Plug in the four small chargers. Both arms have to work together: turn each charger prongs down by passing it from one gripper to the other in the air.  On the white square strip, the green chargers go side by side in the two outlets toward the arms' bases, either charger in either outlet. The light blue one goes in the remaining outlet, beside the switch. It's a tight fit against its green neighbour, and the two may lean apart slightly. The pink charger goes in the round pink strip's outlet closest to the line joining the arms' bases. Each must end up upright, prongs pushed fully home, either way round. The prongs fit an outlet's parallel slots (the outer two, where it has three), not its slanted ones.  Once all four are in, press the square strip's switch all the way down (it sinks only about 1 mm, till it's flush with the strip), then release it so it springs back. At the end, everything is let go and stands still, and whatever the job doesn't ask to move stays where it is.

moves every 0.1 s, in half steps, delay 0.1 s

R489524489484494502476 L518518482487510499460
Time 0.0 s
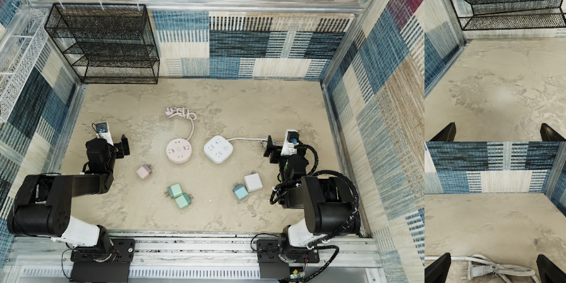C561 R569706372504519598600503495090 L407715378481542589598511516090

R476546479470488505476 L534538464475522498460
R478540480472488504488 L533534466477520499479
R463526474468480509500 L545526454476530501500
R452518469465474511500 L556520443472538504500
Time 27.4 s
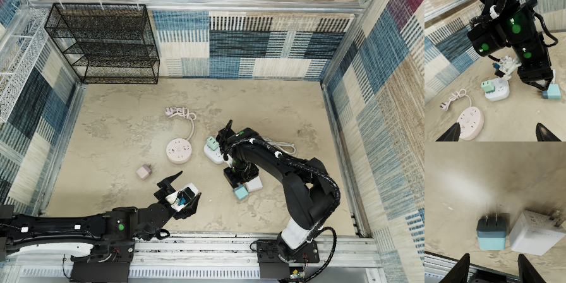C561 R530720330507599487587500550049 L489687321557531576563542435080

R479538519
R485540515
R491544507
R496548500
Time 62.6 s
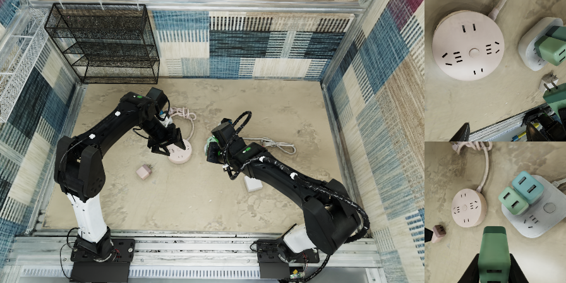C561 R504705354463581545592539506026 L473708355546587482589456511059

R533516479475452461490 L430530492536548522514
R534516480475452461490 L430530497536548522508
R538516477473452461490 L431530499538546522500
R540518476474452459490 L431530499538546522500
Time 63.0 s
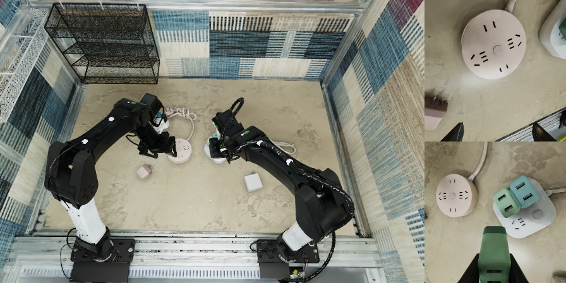C561 R507705356469589532594524523026 L463712352533593487592465485072

R542516476472454458490 L430528501536546522500
R543516475472454458490 L433526505536546522500
R546514473472454458490 L434526507536546522500
R544512477473454461490 L435528499535546521500
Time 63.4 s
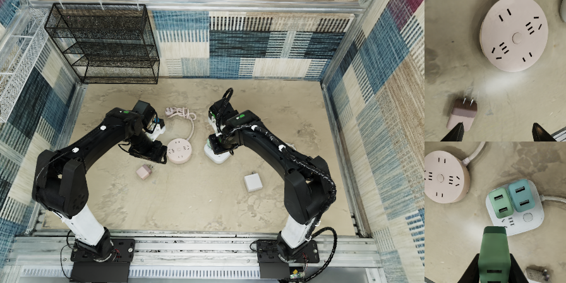C561 R510705358478595520590512543026 L453716350523597496589478460072

R542510483475454461490 L438528494533546520500
R536510487478458465490 L442526489527544518500
R532510485478464469490 L450524490524540516500
R530510480479470472490 L458522491518534514500
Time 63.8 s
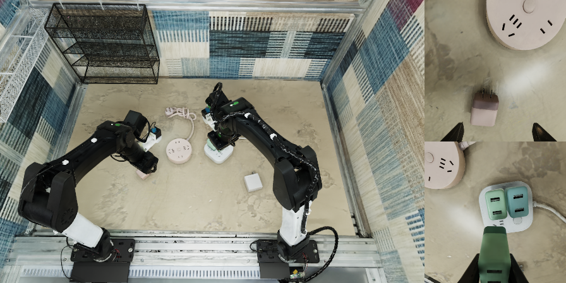C561 R512705362488598513579502561026 L444719347515599504580491440072

R529510477481478477490 L471518497513524510500
R524514478482484482490 L481512503510514506500
R519518480483490484490 L488508508507508505500
R514520482483492484490 L491506507505504504500
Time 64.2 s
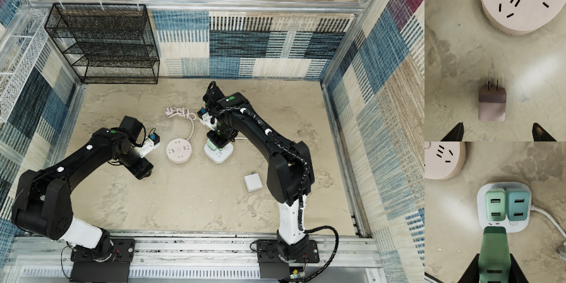C561 R512705363493599509572499569026 L441721345512599508573497431072

R513522484485494485490 L491506505
R512520481484494487490 L492506503
R512520481484496487490 L493506501
R511518483484496487490 L496506500
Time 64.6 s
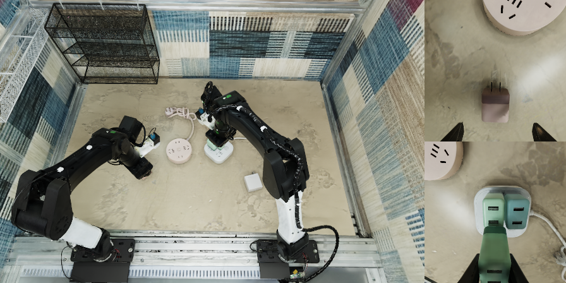C561 R512708365495600508570498572026 L440721346511599509572499430072

R515514480486498488490
R516510476487498490490
R515510474487498490490
R515510474487500490490
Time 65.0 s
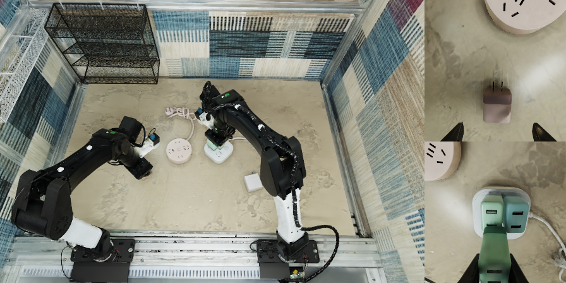C561 R512708366496600507569498573026 L439722346510599510572499430072

R515510474487500490490
R515510474487500490490
R514510476489500491490
R512510477488500493490
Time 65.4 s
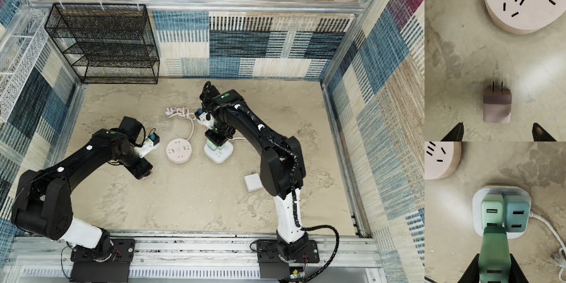C561 R512708366497600506568498573026 L439722346510599510572499430072

R510508480490500494490
R507508483492500494490
R505508487495500496490
R504508491
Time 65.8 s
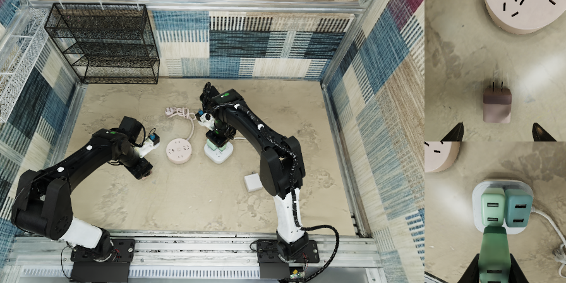C561 R513709364500600502568498573026 L439722346510599510572499430072

hold
R498496506
R498496506
R498496506
R498494504
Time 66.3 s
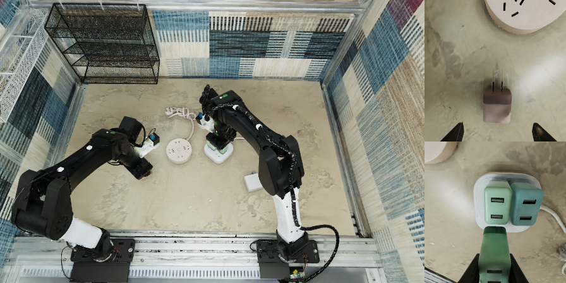C561 R514710362501600500568499573026 L439722346510599510572499430072

R498492506
R498492504
R498492504
R499494502
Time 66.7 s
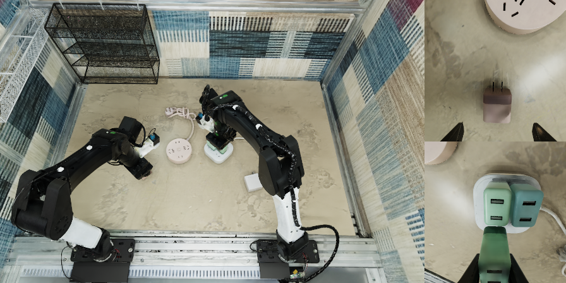C561 R513710363501600500568499573026 L439722346510599510572499430072

R500494500
R500494500
R500492500
R500492500
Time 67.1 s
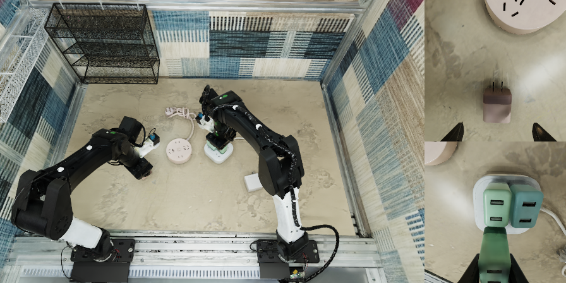C561 R513711363501600500568499573026 L439722346510599510572499430072

R500492500
R496492514507502503490
R492492529514502504490
R493496521510500502490
R495502511504500502490
R496504505
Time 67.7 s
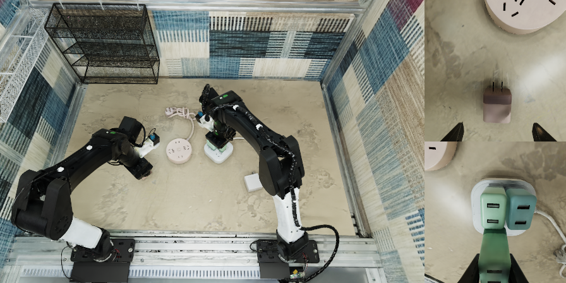C561 R513710364500600503568497573026 L439722346510599510572499430072

R496508505499500502490
R496514505498500499490
R496520505
R498526506494500498490
R498532504494500498490
R498538504493500497490
R498542504492500494490
R498546504492500494490
R499550502490500494490
R499552502490500494490
R500552500490500494490
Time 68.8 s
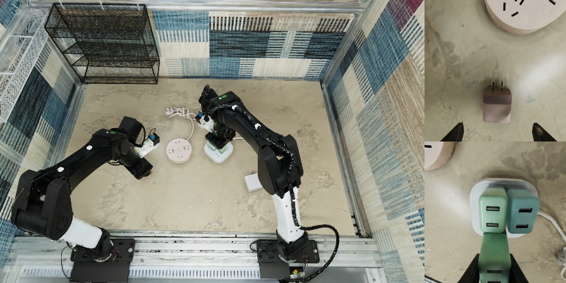C561 R513712364501600502568498573026 L439722346510599510572499430072

R500554500488500493490
R501556498488500493490
R503556497488500493490
R504550495490500494490
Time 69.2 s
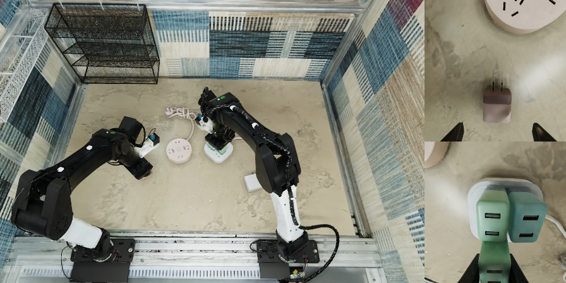C561 R513715364503600500568498573026 L439722346510599510572499430072

R508552492489500495490
R509556489489500495490
R510558487489500495490
R510556487491500496490
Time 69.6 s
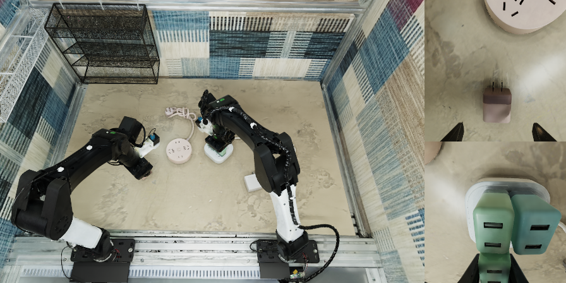C561 R513718364503600499568499573026 L439722346510599510572499430072

R516570476483500493490
R521586470479498489490
R519582471477498488490
R518574473479498489490
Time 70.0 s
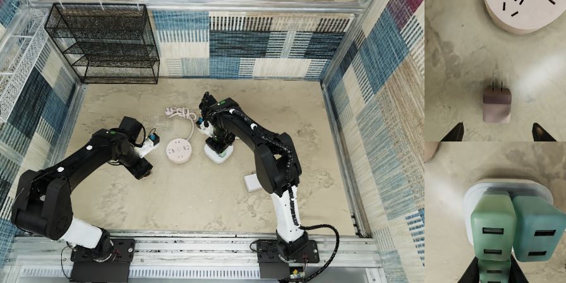C561 R513720363502600500568498573026 L439722346510599510572499430072

R519574471477500488490
R519574471477500488490
R514556478482498492490
R508536486489498495490
R502520494494498500490
R499502502498498504490
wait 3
R497504501
R497504501
R498504499
R497504501
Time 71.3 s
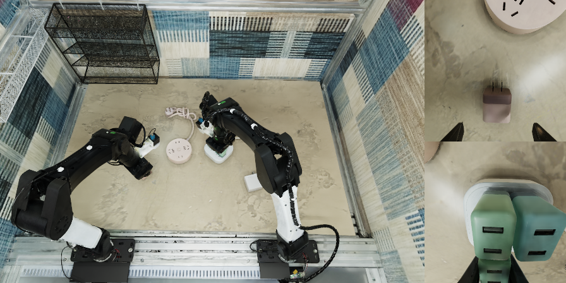C561 R513720364501600500568499573026 L439722346510599510572499430072

R498504499
R498504499
R498504499
hold
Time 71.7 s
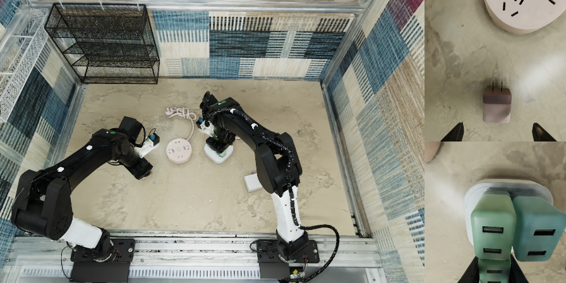C561 R513720364501600500568499574026 L439722346510599510572499430073

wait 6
R498502499500500500514 L509510519505502498500
R498500499500500500514 L519520538510504496500
R502494494496502498512 L522538542510506496500
R511484489494502493500 L521546537510506496500
R516476487493502491500 L515550517505506498500
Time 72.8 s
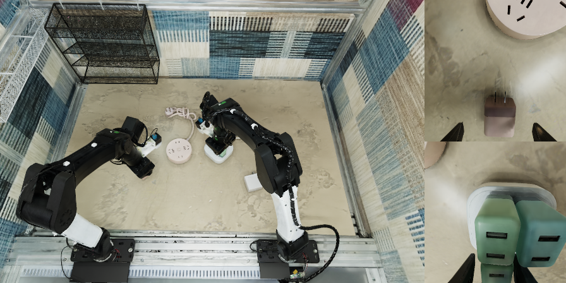C561 R512720364499600500568501574038 L440727348511599510571499430073

R516468487493500491500 L509550504500504500500
R515456491495502491500 L507532503
R514450493497502492500 L510514508
R506444511506502496500 L510500513507504499493
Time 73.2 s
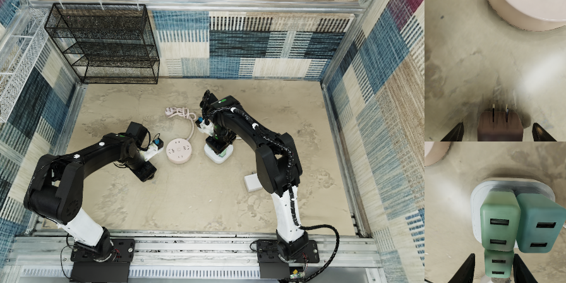C561 R513717363499600498568502574038 L440734348510599507571497430073

R499442530514502497500 L510496513507504499493
R491440527524504499500 L509498510505504498487
R489442517530504500500 L510498508505504498491
R490452492533508499500 L508498508504504500487
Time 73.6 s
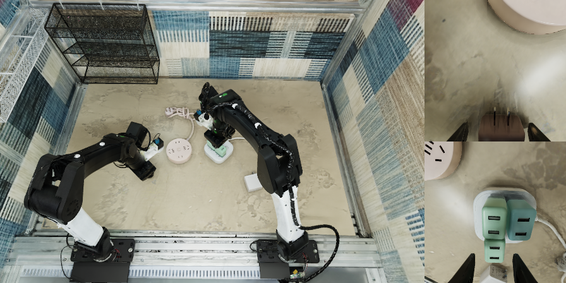C561 R511711366497600504568499574038 L441734348510599508571498430061

R487452475537508500500 L507500505503502499491
R482452471540512502500 L504500502500502500460
R481456479544514503500 L502500501500500500460
R482460486544516503500 L500500500500500500462
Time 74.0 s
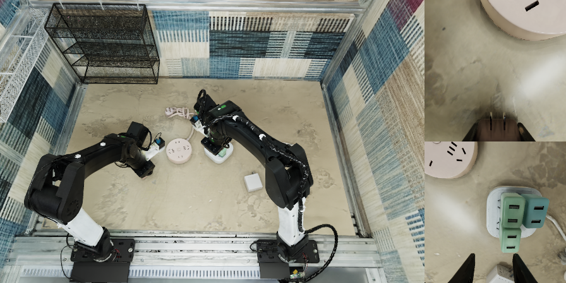C561 R508707359495599516568492573038 L442734349511599509570499429039

R483462489544518503500 L500500500500500500462
R482460490546518504500 L500502500500500500462
R482458490548520505500
R482456490547520507500 L497482477489500500490
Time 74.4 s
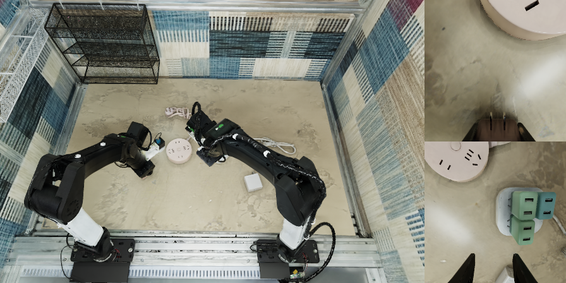C561 R504706352494595531569482570038 L442734349511599509570499429039

R484454491547520507500 L494464452478500502490
R491458505538518507500 L494464452478500502490
R491458505538520507540 L515442469480492496490
R490456502540520508540 L538424492484482491490
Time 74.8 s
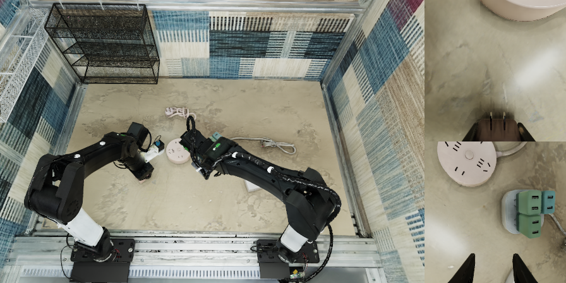C561 R501704347493589545571473565047 L441733344510600500570493429039

R493460501536518506524 L538428503489480489490
R489456495538516507500 L545442495480472490490
R489452495542520509500 L545460475467464491490
R486452488546520510500 L558464470459458489490
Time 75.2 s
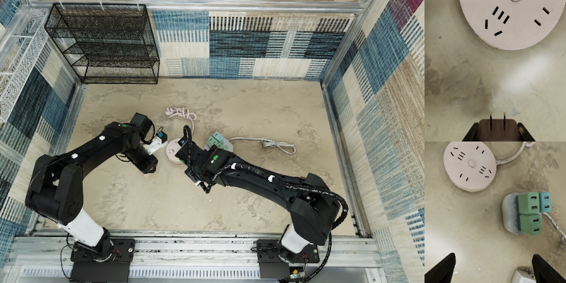C561 R498703343493584554573467560080 L448724346515599497574487434039

R484450482547520511500 L563464472455454488490
R486448486549522512500 L563462472455452488490
R488446488550522514500 L563460472453452489490
R488446488550522514500 L564460470453452489490
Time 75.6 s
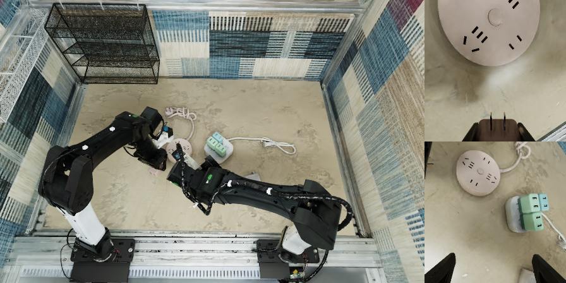C561 R494702337492574566574460554080 L458720345523596484583472452039

R490444487552522515500 L566460471451452488490
R488442486552522515500 L566458471451452488490
R489446485550522514500 L566458471451452488490
R483458478544518514500 L566458476453452489490
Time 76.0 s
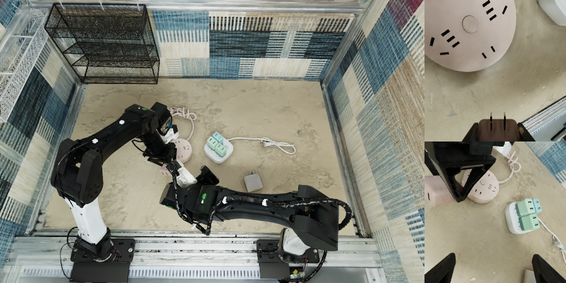C561 R490699331490561578577454545080 L469716344533590473588460476039

R479474476536516513500 L561462478456456491490
R486484486528514510500 L544468482464464494490
R496482500523514507500 L540470482466468494490
R504476512520514508500 L537472483467470495490
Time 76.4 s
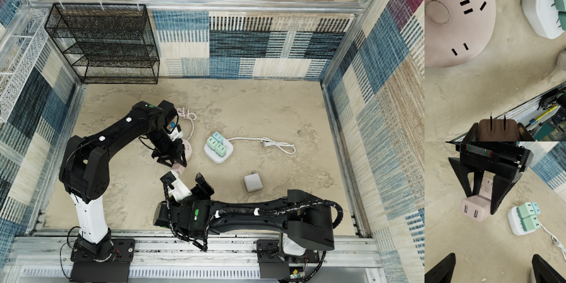C561 R486699325489553584579453540080 L478712343543584466589454498039

R505474513519514506500 L538472486469470496490
R504476512517512505500 L530476486474476496490
R506478511516510502500 L525476487476480496490
R504478510516510502500 L524478490477482497490
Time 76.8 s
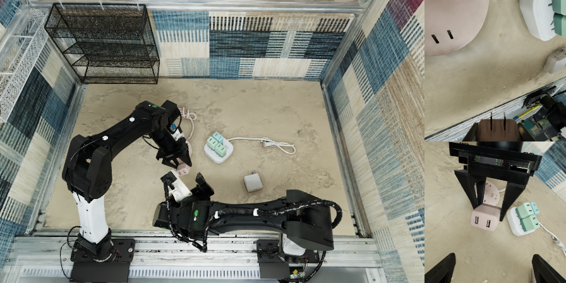C561 R486698326489551585581455538080 L482711341548580463587453512039

R504480510514508502500 L524478490477482497490
R503482508513506501500 L522478488477482497490
R501484507510504502500 L523478486477482497490
R498486504506502500500 L522478488480482496490
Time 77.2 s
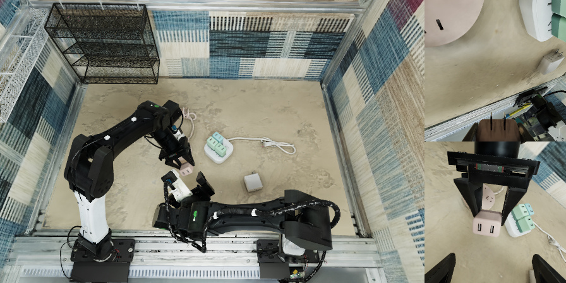C561 R487697326492547588582453533080 L485710341551577461586453521039

R497492503 L519480491482486497490
R497494501 L513482495486490496490
L509484495488492497490
L506486496490494498490
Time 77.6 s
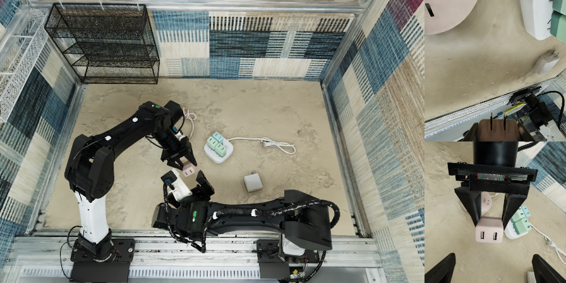C561 R487695327492545589582452531080 L487709340553575460585454527039

L506486496493494497490
L506486496493496497490
L504488495493496497490
L502490496
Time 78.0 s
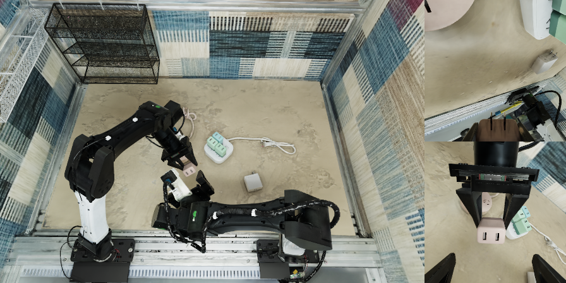C561 R487695327492545589582452531080 L488708340555574460584454529039

L500494496
L497498497
hold
hold
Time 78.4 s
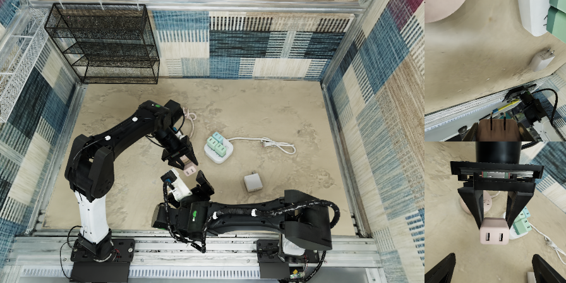C561 R487695327492545589582452531080 L488707339556572459583454531039

hold
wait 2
R483504525501498513500
R466508551505494526500
R470510546505494526500
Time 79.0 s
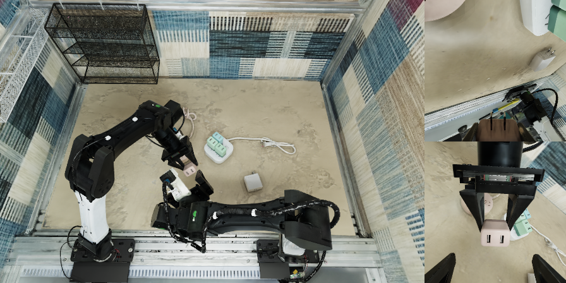C561 R485695328491544589583454532080 L488707339555572459583454531039

R491522548503496508500
R501524544502498494500
R502524531500498494500
R505526519499498493500
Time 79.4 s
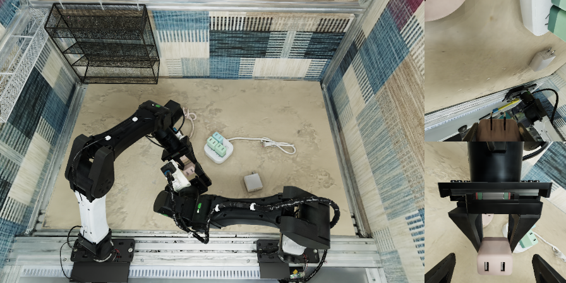C561 R484696336489541590585456531080 L488707339555572459583454531039

R501526507498496495491
R499524502497496497491
R502524501498498499485
R502524501496498498490
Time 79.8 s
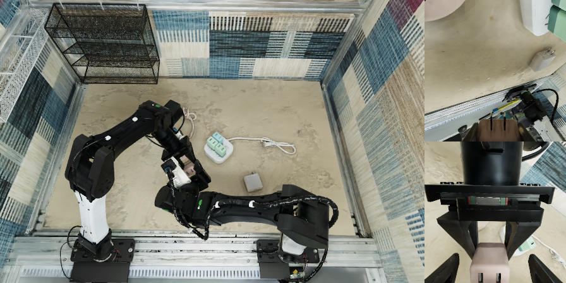C561 R485697338489541591584455530070 L488707339555572459583454531039

R502520501496500498485
R499512502498500499489
R501504503499500502460
R501500503501500503460
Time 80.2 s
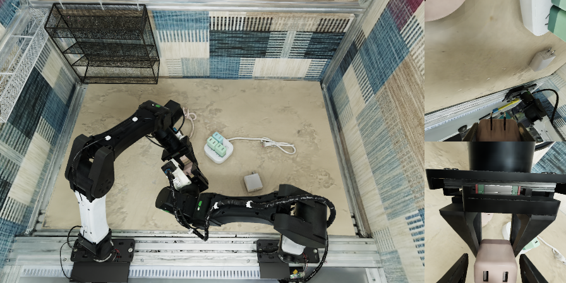C561 R485700337489542590583454532046 L488707339555572459583454531039

R501500503499500502462
R500498500499500502462
R500498500499500502462 L501498498500500500522
L501498498500500500522
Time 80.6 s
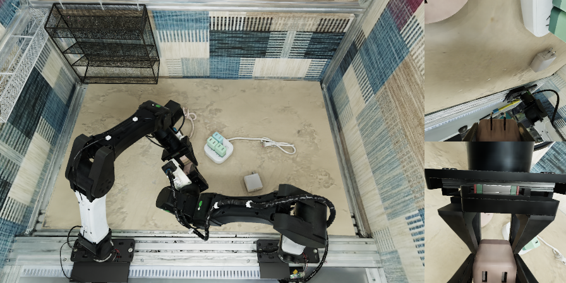C561 R485700338489542590583454532039 L488707339555573459583454531039

L500496500500500500519
R502496501
R502496501 L483484499496500505500
R504496502 L467470497492502508500
